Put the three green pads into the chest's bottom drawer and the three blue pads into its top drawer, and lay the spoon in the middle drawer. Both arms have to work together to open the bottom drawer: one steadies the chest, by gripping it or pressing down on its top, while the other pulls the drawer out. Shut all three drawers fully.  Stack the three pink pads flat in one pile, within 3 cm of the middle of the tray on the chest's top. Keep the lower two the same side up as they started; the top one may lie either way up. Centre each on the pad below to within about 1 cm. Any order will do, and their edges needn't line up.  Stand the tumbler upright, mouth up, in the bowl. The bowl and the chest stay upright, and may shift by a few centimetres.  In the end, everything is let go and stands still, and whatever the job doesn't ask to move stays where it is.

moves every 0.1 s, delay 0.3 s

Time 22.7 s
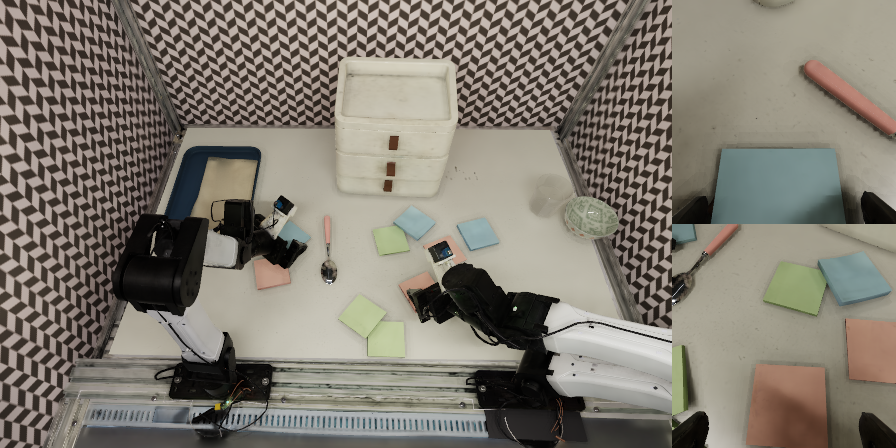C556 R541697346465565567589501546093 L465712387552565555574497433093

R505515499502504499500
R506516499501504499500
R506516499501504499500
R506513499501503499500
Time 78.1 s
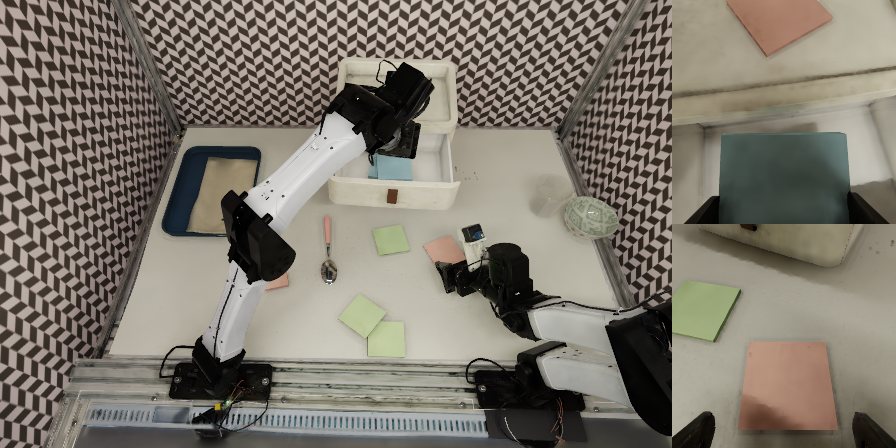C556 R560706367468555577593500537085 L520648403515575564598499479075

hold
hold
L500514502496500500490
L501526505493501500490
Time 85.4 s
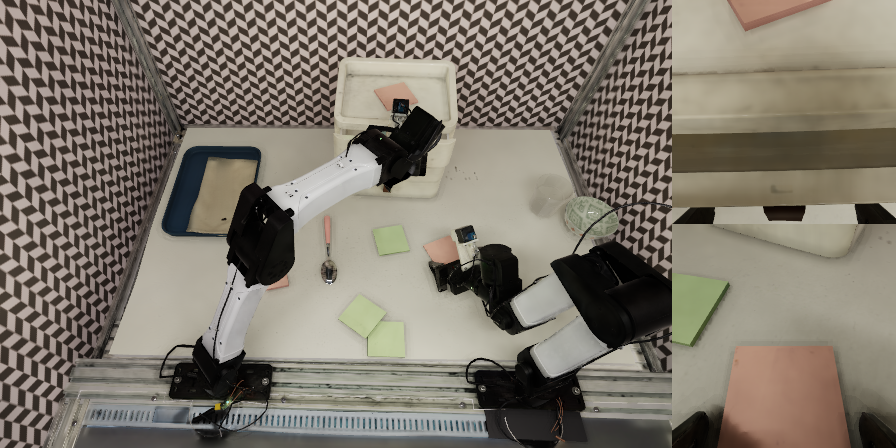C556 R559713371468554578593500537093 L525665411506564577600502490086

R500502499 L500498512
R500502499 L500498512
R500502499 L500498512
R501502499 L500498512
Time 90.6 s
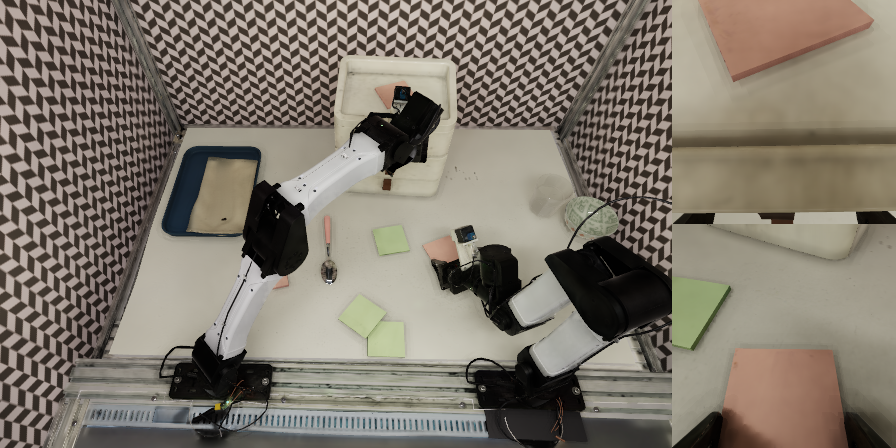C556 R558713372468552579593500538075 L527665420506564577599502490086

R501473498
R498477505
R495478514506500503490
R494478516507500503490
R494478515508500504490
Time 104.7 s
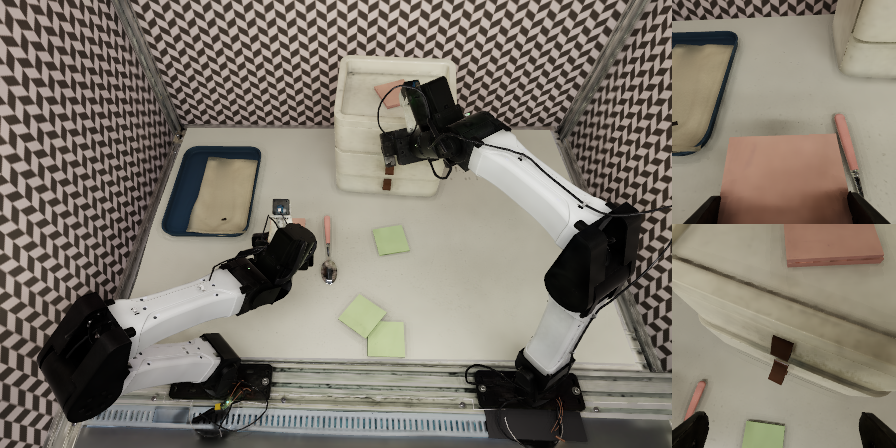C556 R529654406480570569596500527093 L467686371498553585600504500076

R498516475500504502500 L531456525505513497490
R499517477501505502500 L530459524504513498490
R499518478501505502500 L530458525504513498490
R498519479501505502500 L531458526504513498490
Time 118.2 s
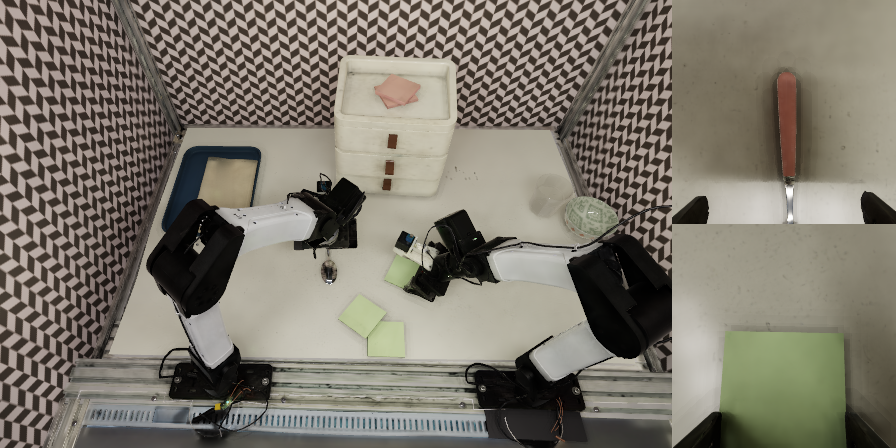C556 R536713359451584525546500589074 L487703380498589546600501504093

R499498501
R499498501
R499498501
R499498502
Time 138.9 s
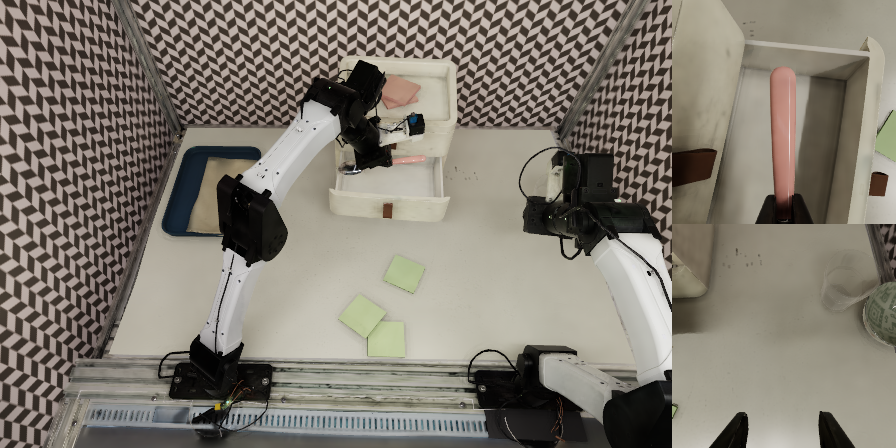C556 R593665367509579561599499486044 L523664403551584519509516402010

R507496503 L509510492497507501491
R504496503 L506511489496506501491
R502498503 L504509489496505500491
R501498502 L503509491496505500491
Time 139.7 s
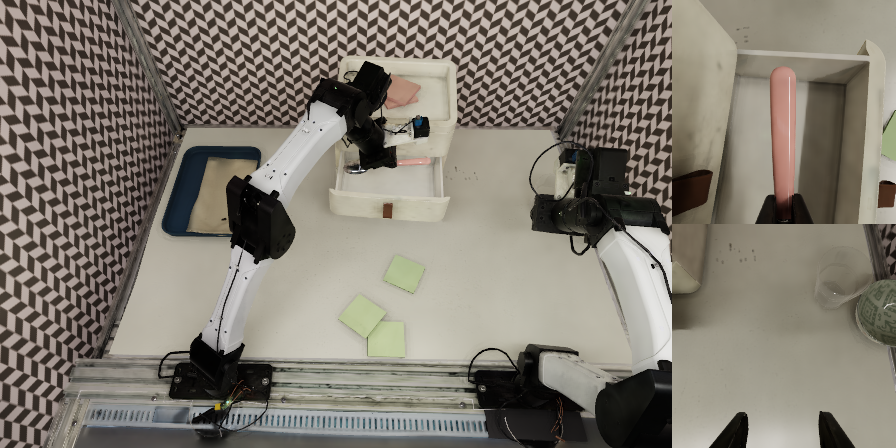C556 R596664367509580559599499486044 L525666403552584517504517402010

R500499502 L501505495497502501491
L501501497
L501500500
hold
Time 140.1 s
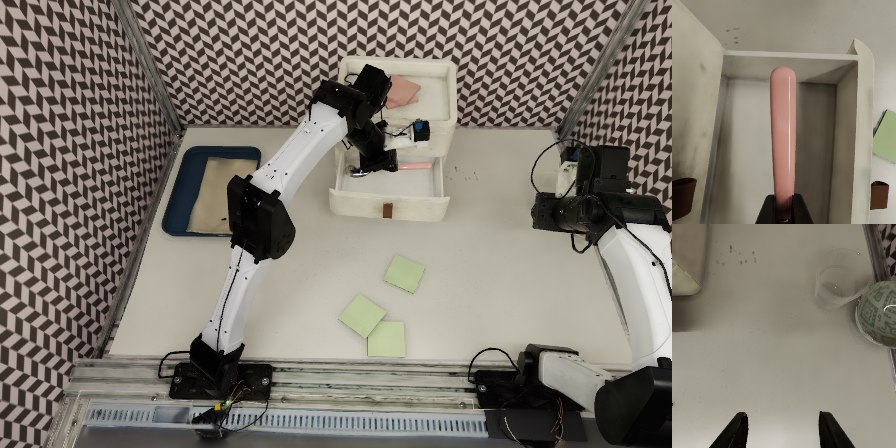C556 R596664368508580559599500486044 L526667401552584513502514401010

L500498502
L500498502
L500498501
hold
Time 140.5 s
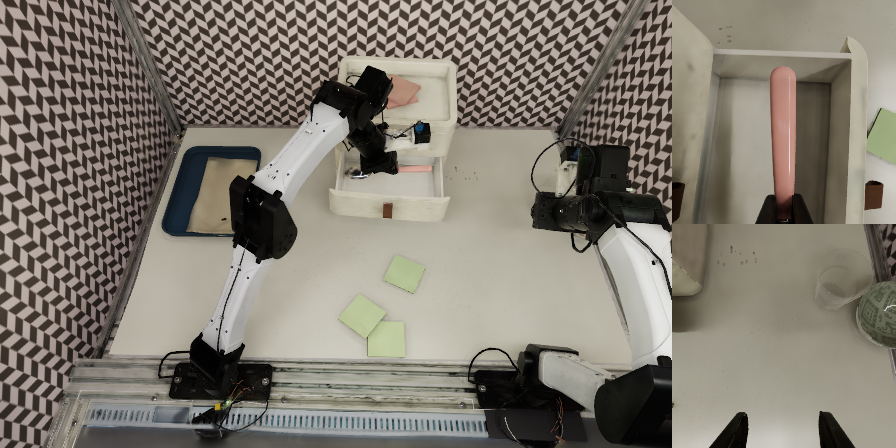C556 R596664368508580559599500486044 L526668401552585511501512401010

hold
L501514506502499503491
L502528511503498506491
L501528511502498506491
L501533512502498505491
L500532513503499503491
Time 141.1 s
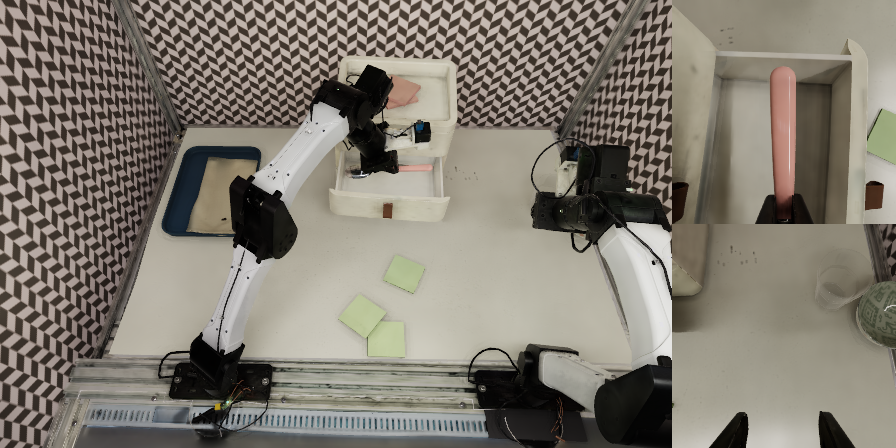C556 R596664368508580559599500486044 L526669401552585511501513401010

L499529512503499503491
L499522512504499502491
L499514514505498500491
L498516512504498501491
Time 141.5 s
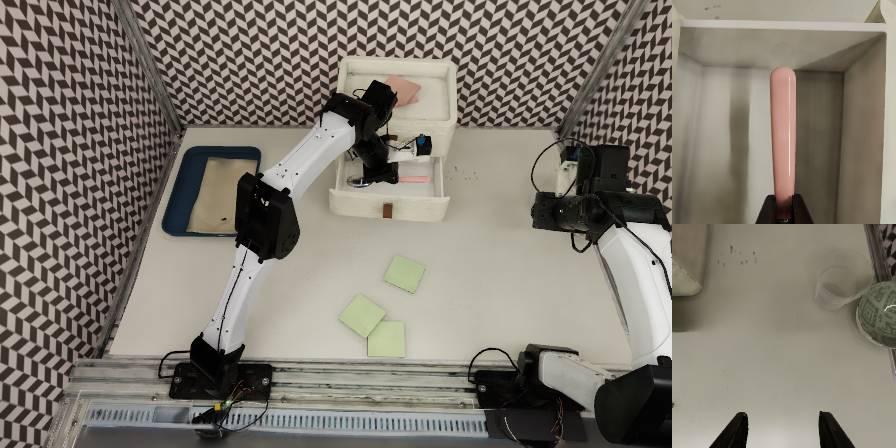C556 R596664368508580559599500486044 L527681402547588509500510400010

L496515509503498502491
L496511509503498502491
L496511508503499502491
L495512508502499502491
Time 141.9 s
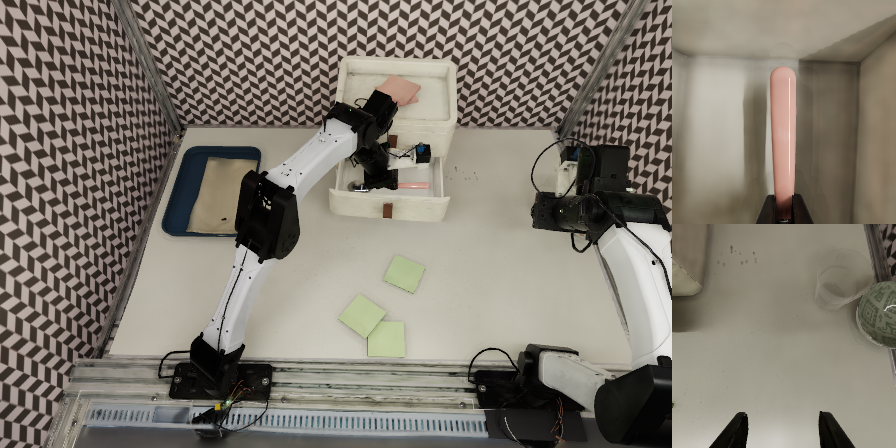C556 R596664368508580559599500486044 L528685403547588510500511401010

L494515507501499503491
L494517506501498503491
L495515505501498503491
L495512505501498503491
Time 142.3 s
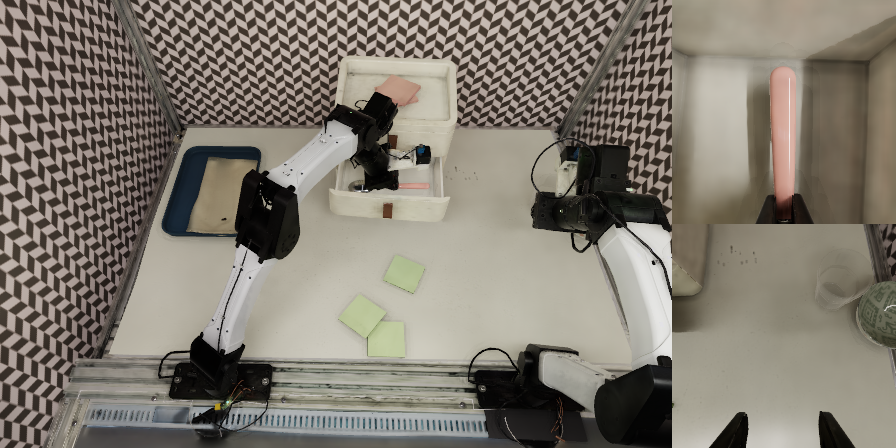C556 R596664368508580559599500486044 L528686404548587511499513401010

L495507506502498502491
L495506506502498502491
L495506506
L494507505
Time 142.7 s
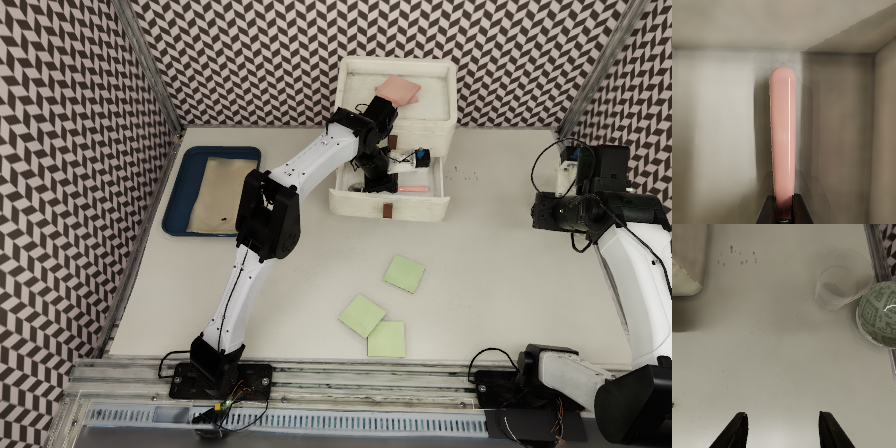C556 R596664368508580559599500486044 L528689404547588510499512401010

L495506504
L496504503
L498500503
L498499502
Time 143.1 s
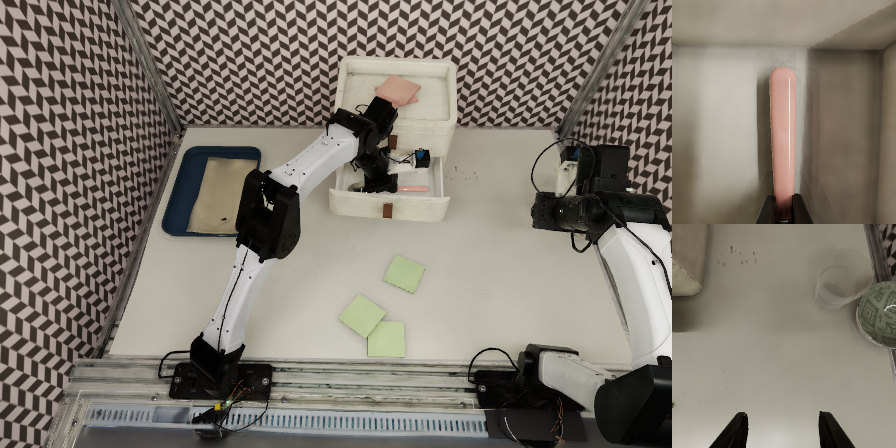C556 R596664368508580559599500486044 L528690405545588511500513401010

L498499503
L498499502
L498499502
L498499501
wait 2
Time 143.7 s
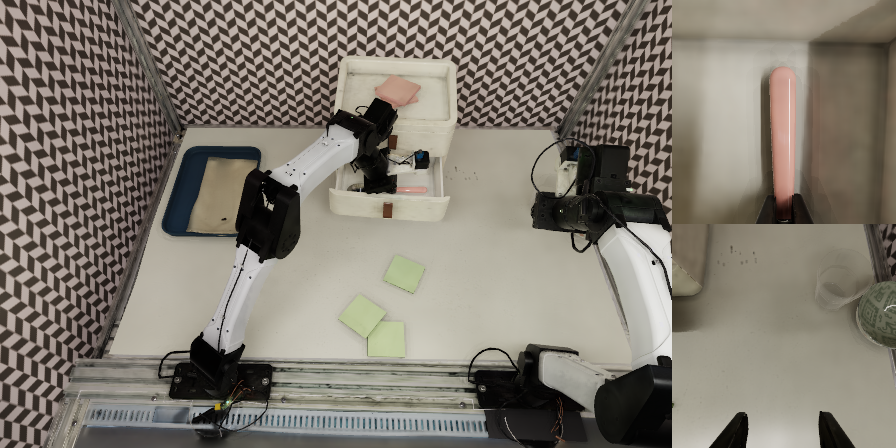C556 R596664368508580559599500486044 L528690405545588512500513401010

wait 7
L499500499499500500515
L499500499499500500515
L499500499499500500513
hold
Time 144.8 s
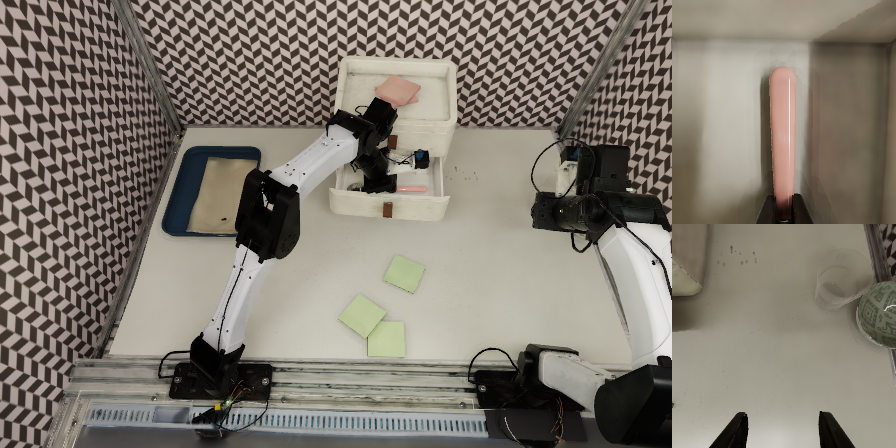C556 R596664368508580559599500486044 L527690405545588513500514401011

hold
L501500498
R497491499503503499500 L499490491497501501500
R494481499506507497500 L496479484495501501500
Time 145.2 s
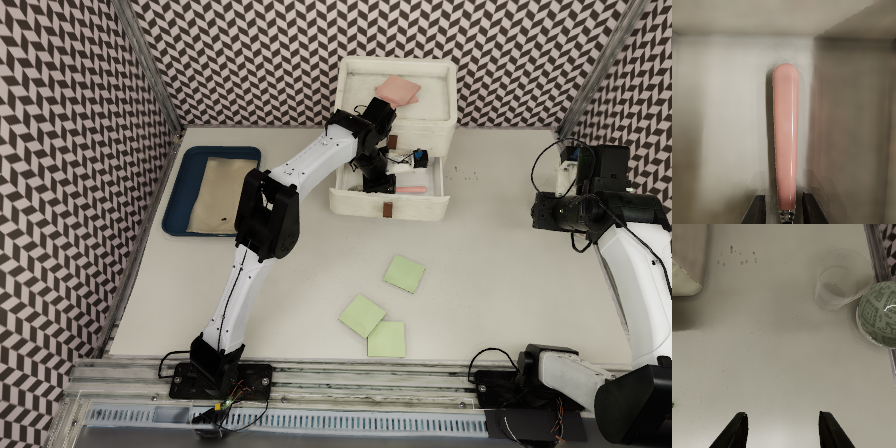C556 R596664368508580559599500486044 L527690406545588513501514401024

R481476500511509497500 L497468484496501500500
R471476500515510497500 L501460487
R477482499514511497500 L503463490
R478490500513511499500 L505464494501498495500
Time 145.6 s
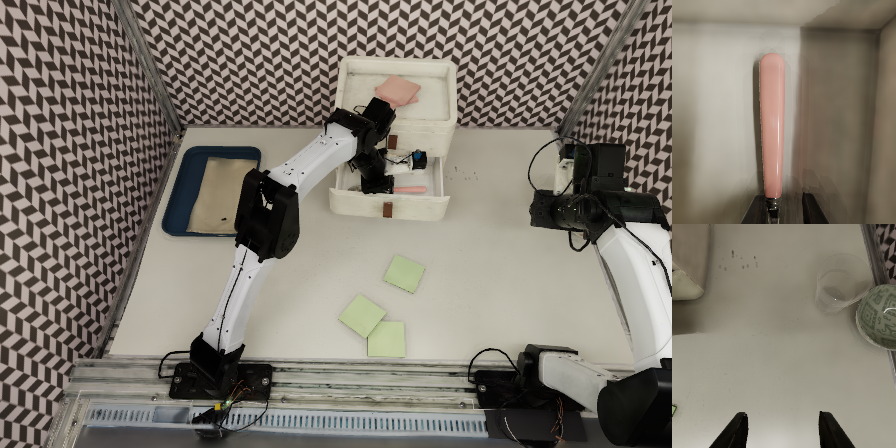C556 R592661369510578562599499485044 L525688403542590509501509400024

R478497501512511499500 L507465497502495494500
R470501500512508499500 L510462500503492492500
R468503500513508500500 L508457502504490491500
R469504502513508501500 L505455502504488490500
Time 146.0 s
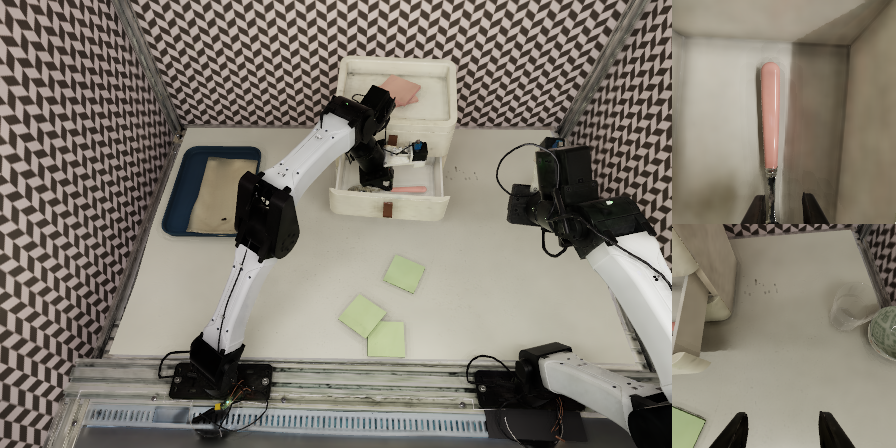C556 R580655369512569571599499484044 L524681402542590509502509400024

R469506503513508501500 L502453502505487490500
R482505503510508500500 L503460502505489491500
R481506503510508501500 L501465504504489492500
R477507502511507501500 L499470506503488492500
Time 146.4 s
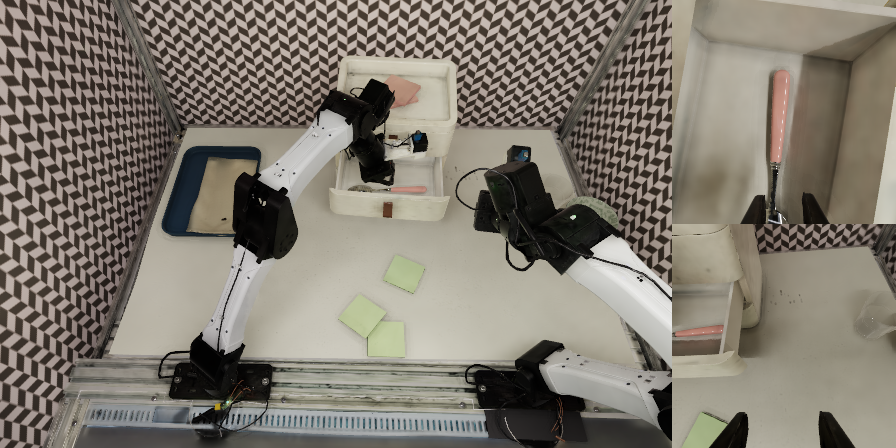C556 R565656369510562578599501486044 L524675402545588513512509401024

R466511501511504501500 L496471507503486492500
R477511501509504500500 L497472507504489493500
R479510502510505501500 L496467508505488492500
R477510502511505501500 L496466509506487491500
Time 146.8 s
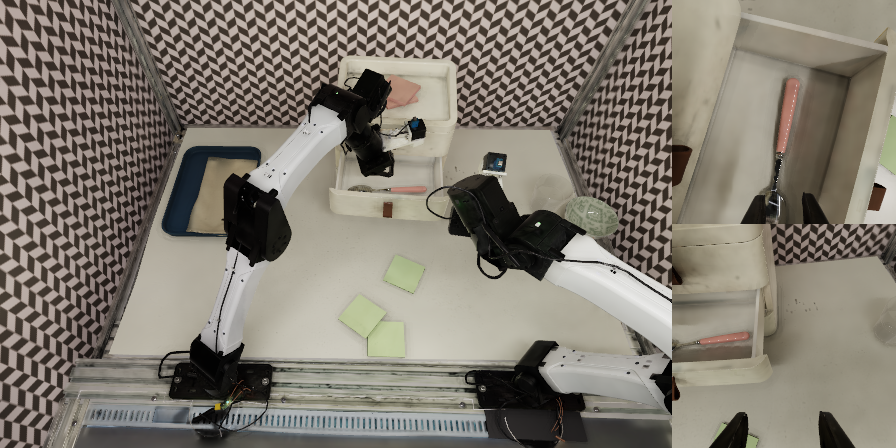C556 R556658369510556582599503485044 L522670402546587517521508403024

R468514501512504501500 L494466509505486491500
R478512501509504500500 L496469508505489492500
R479512502510505501500 L496468510506488492500
R477512503511504501500 L495470510506487492500
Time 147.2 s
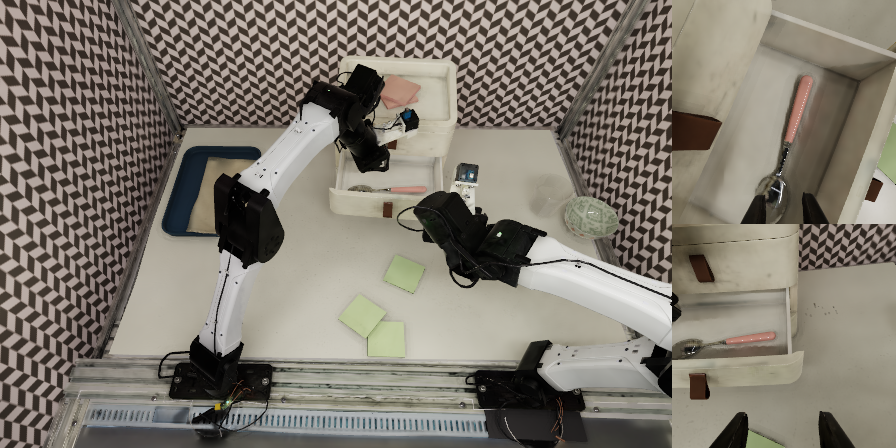C556 R544662369509550586599505487044 L519665403546586523534507406024

R469518502511503501500 L492468510506485492500
R479516501509503500500 L495470509506489492500
R480515504510503500500 L495468511507488492500
R479514507511503501500 L494469511507487492500
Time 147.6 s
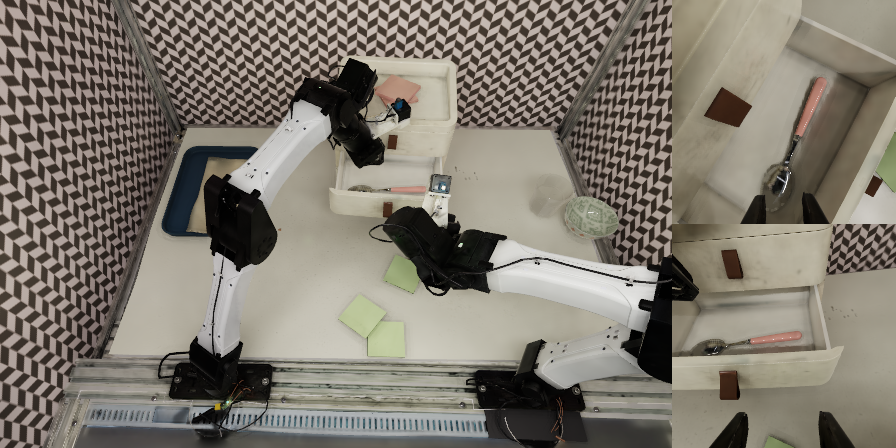C556 R535666370508544589599506488044 L516662405546584528543506410024

R472520508511502500500 L492469511506485492500
R480517505508501499500 L494472510506489493500
R484515512509500498500 L492468512507486492500
R486513520510500498500 L489466514508483492500
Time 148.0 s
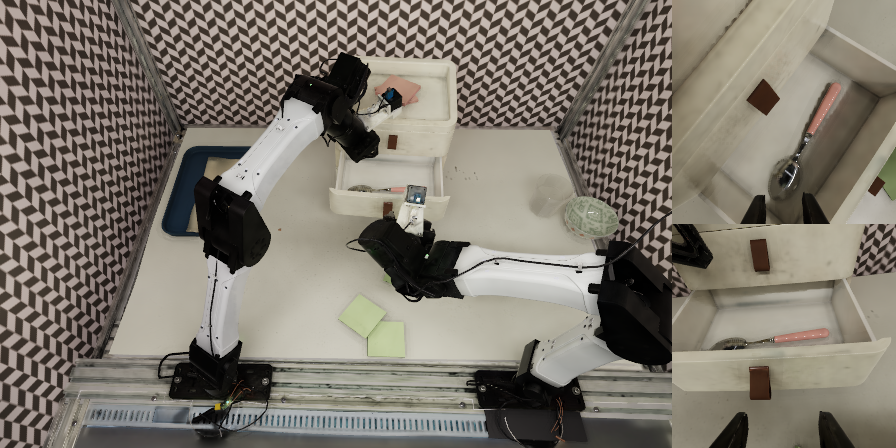C556 R524673373508537592599508488044 L512658407544583535555506417024

R490513519509500497500 L491468513508485492500
R500516525505500493500 L488465515508483491500
R509513532503500492500 L486465518509481491500
R509509526502500493500 L490469516508485492500
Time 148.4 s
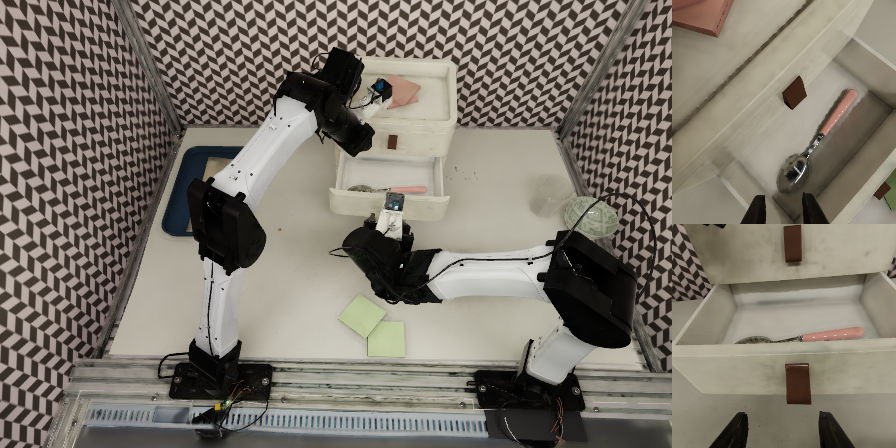C556 R516679377505531595599508492044 L508654409541581542566506425024

R507510528500500494500 L489467519509483492500
R506508531500499495500 L488464521510482492500
R505506539500499496500 L486461526512479491500
R506503545 L485462530512477491500
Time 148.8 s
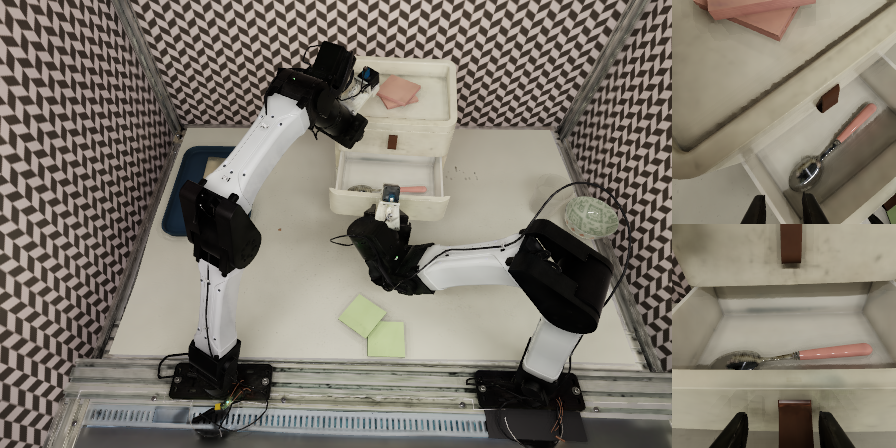C556 R520682386509529595599503490044 L504652412537580548576504435024

R505501546 L486470534512476491500
R503501545500499498500 L488476537511475492500
R503501542 L491489538510476493500
R503501537 L494496537508479494500
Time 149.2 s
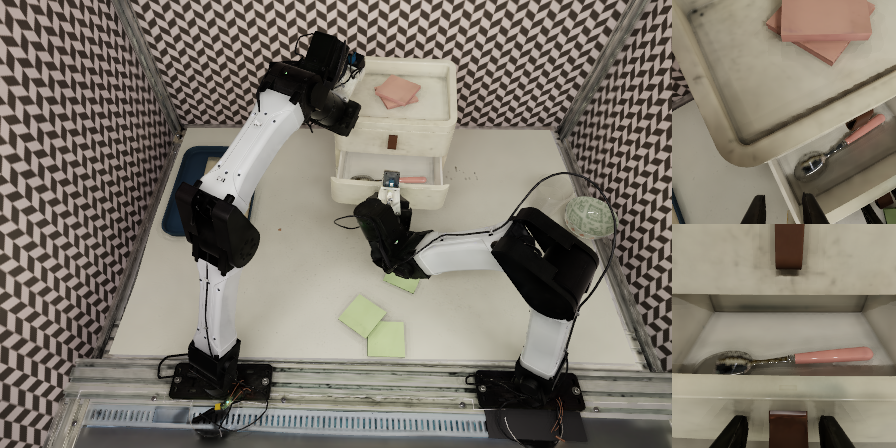C556 R522683399510530595599501489044 L498643418530574560587504452024

R503502530 L495498532508482495500
R501502519 L498492525508487495500
R501502516 L500491521508489495500
R501502514500500499500 L502490519509490495500
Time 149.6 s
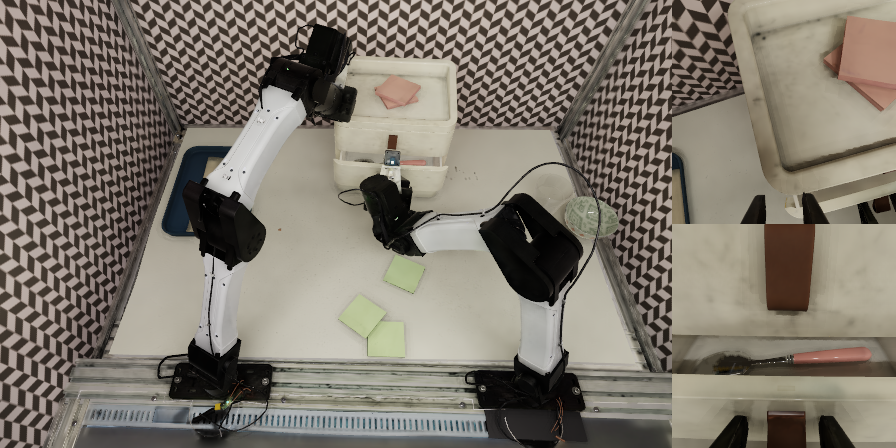C556 R524683412510530595599500489044 L495644426519571568595504470024

R501502515 L504492519508491495500
R503503514 L505495518508492496500
R503504512 L507498517507493497500
R503505511 L507498516507493497500
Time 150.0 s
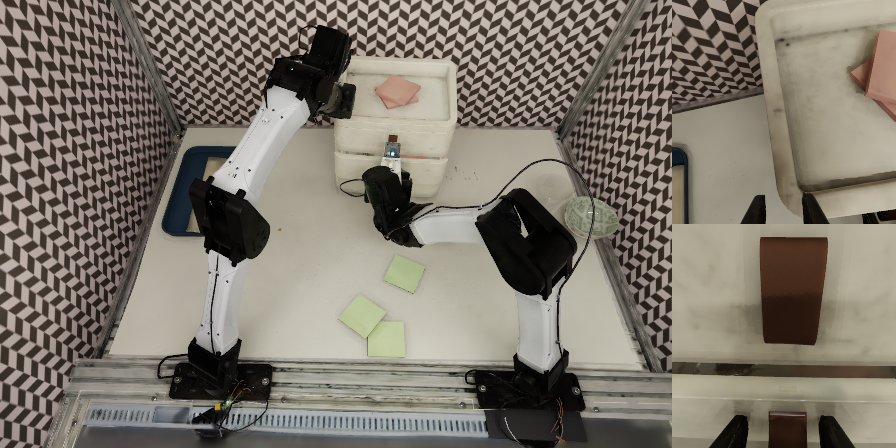C556 R524682416510530595599501490044 L494644429514569571598503478024

R503505511 L508499515506494497500
R503506511 L508500515506494497500
R503506508 L509499514505495497500
R503506505 L509495512506496496500
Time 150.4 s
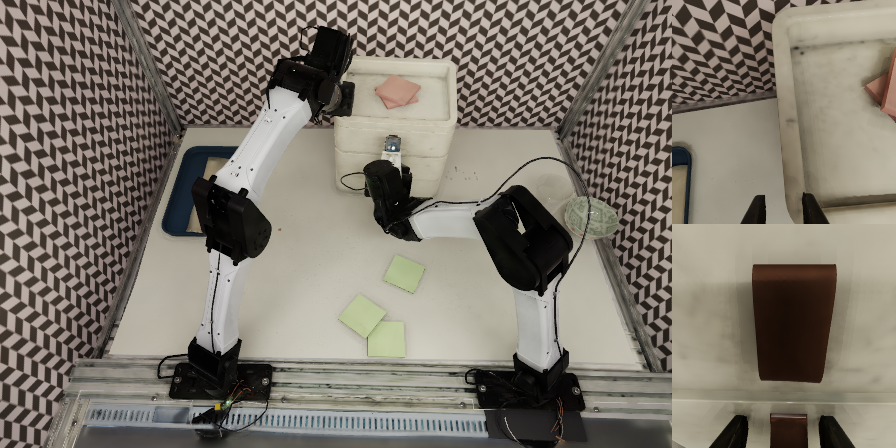C556 R524682419510529595599501490044 L493645431510568573599503483024

R503506505 L510492510506498496500
R503506505 L510491508506499497500
R504506505 L510491507506499497500
R503506505 L510491507506499497500
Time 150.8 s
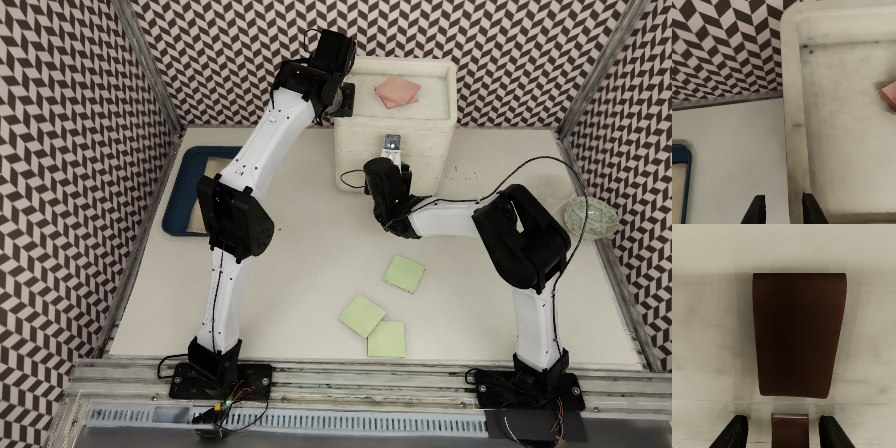C556 R524682420510529595599501490044 L493647433507568573599503487024

R504505504 L509492506505499497500
R504504503 L507495505503500498500
R504503503 L504498504
R504502503 L501499502
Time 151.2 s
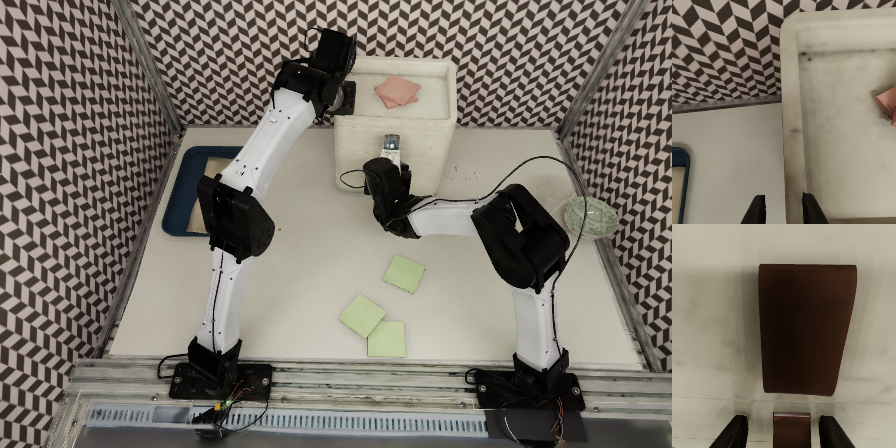C556 R524683421509530595600500490044 L493646434508566575599502488024

R504502502
R503500501
R502499500
hold
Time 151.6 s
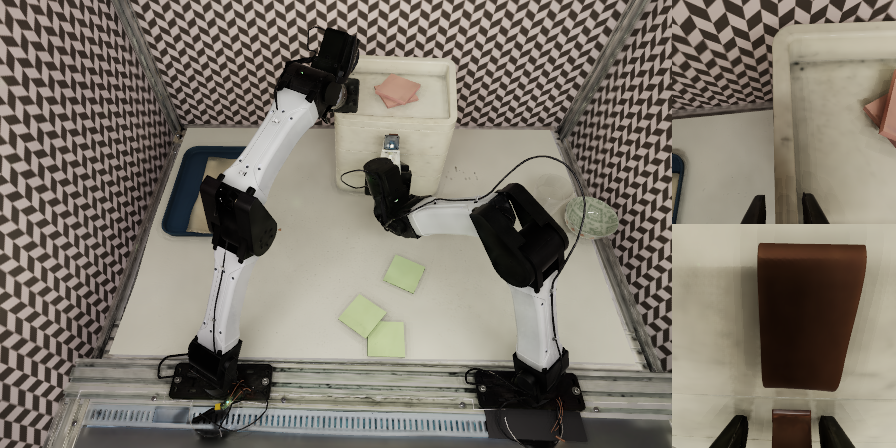C556 R524684421509530595600499490044 L495645435509564576599501488024

hold
R501498486502502501496
R501497473502503501500
R499504460503502502500
R495506453503501503500
R488494462505499505500
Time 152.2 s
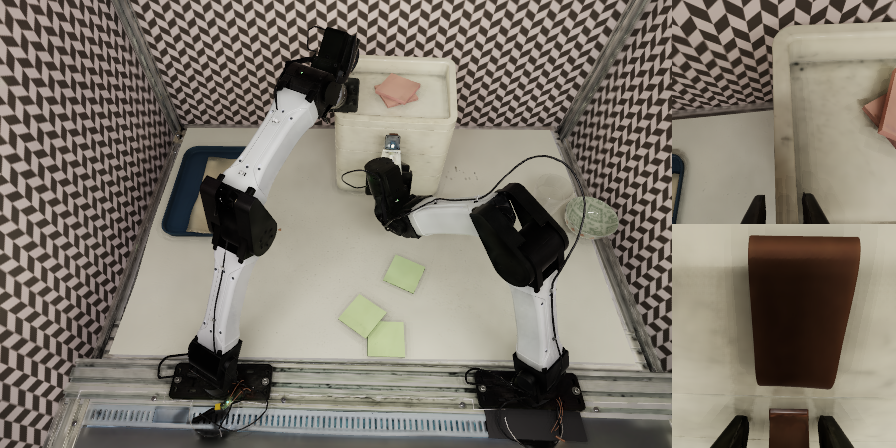C556 R526685420511530595599498489041 L495644435509564577599501488024

R488499474506499506500
R492506484506500506500
R495515485504500504500
R493523485502499502500
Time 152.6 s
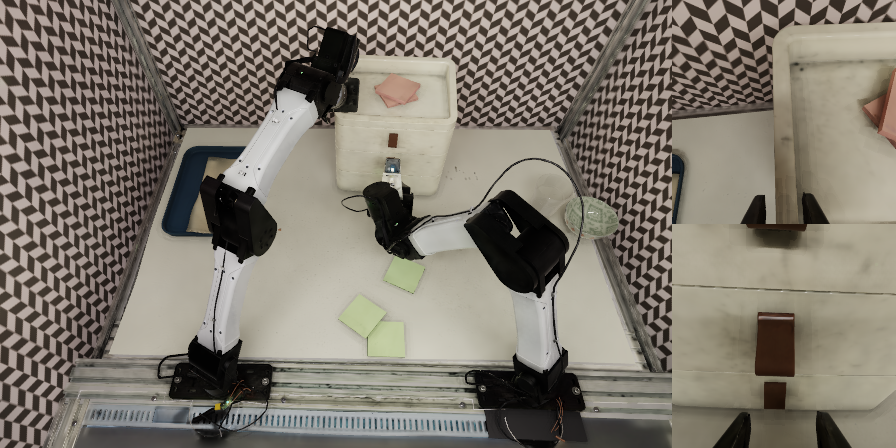C556 R525692411511530595599497489041 L495644435509564577599501488024

R493524489
R493519493
R494513496
R495510497500499500500
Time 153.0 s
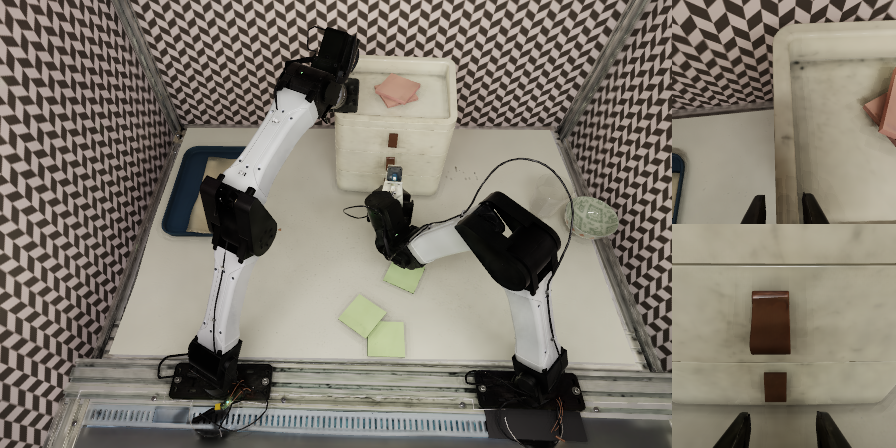C556 R526697410511528595599500488041 L495645435509564576599501488024

R494509497
R494508498
R494507500
R494506501
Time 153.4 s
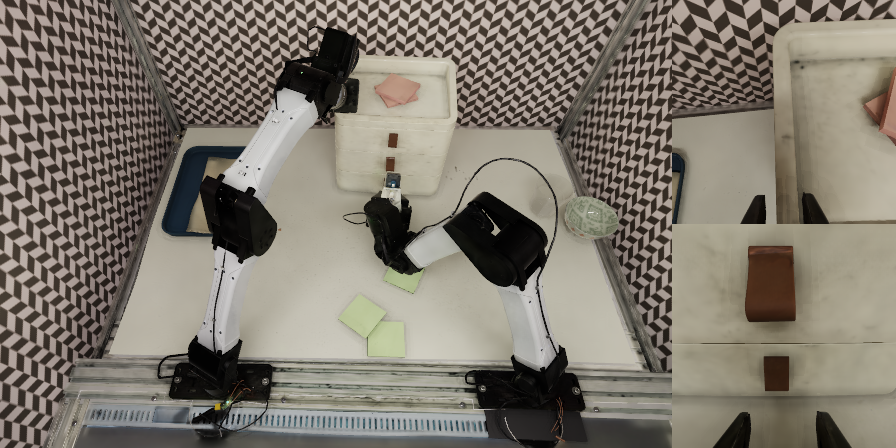C556 R525701410511527596599500488041 L495645435509564576599501488024

R492504499
R491502497500497499500
R490500495500497499500
R490500495499497499500
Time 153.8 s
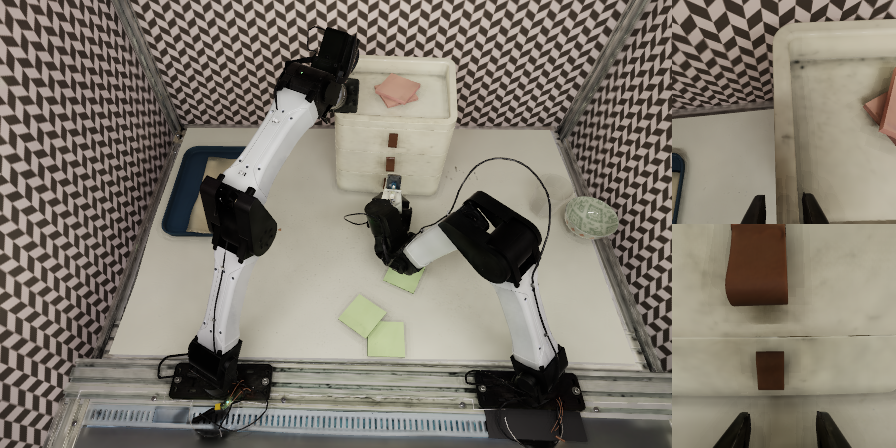C556 R527703412512527595599500487041 L495645435509564576599501488024

R490500495499497500500
R491501494499497499500
R493501495
R495501495
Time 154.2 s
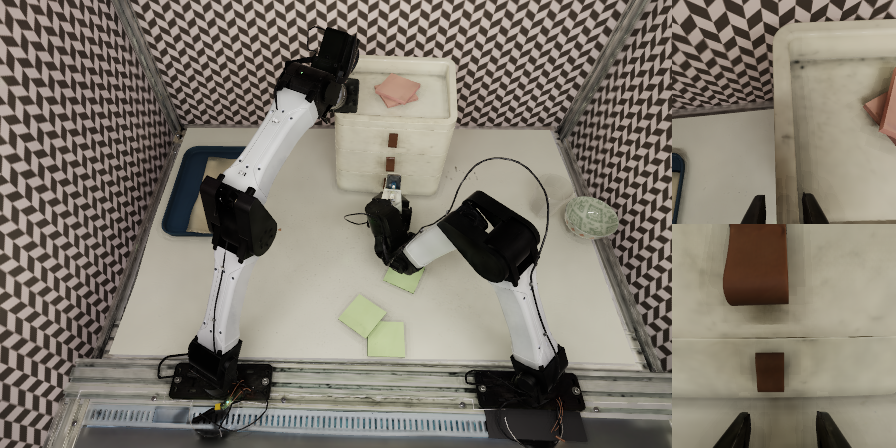C556 R526703412512527596599500487041 L495645435509564576599501488024

R495501495
R496501496
R498500497
hold
hold
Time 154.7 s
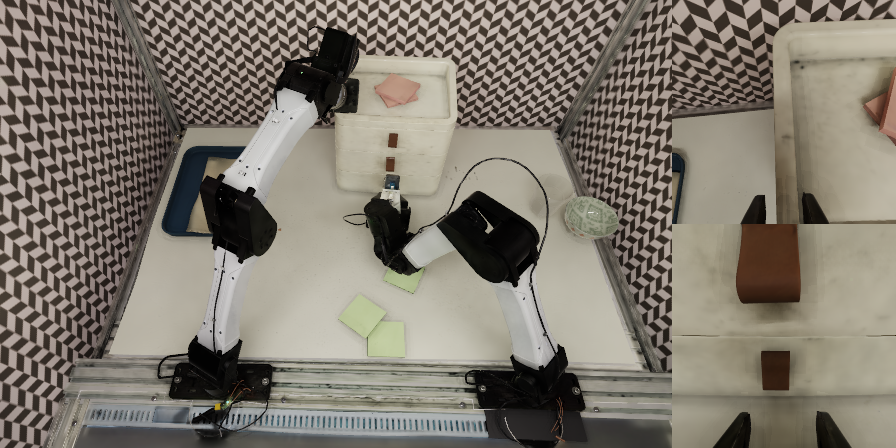C556 R525704411511527596599499489041 L495645435509564576599501488024

hold
hold
L501500500500500500522
L501500500500500500522
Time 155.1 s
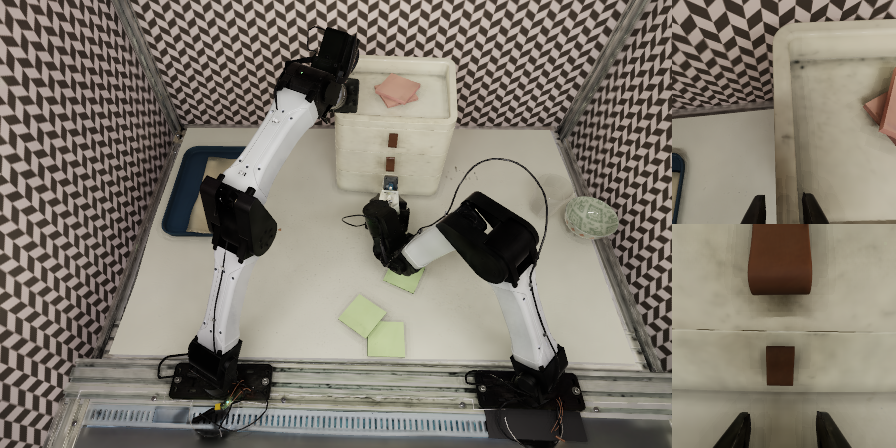C556 R525704411511528595599499489041 L495645435509564576599501488024

L500500500500500500512
L500502500
L500503500
L500503500
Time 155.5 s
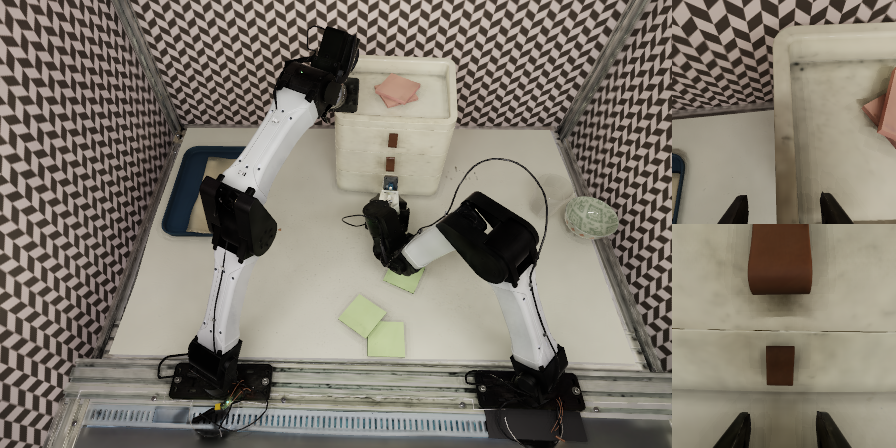C556 R525704411511528595599499489041 L495644435509564576599501488045

R498501509 L501507508500499500500
R497503515 L502510513
R497505519 L503511517
R499508521 L503514514
R503513519 L500514510500499500500
